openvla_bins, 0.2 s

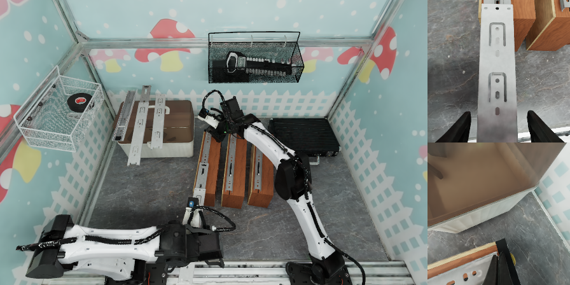R -18 -53 990, -61 9 79, 43 -80 42, 0. L -63 281 731, 8 5 100, 99 8 -9, 60. Camera 873, 1 -63 -78

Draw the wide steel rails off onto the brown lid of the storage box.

128 128 128 128 128 128 0 128 127 129 128 128 128 158
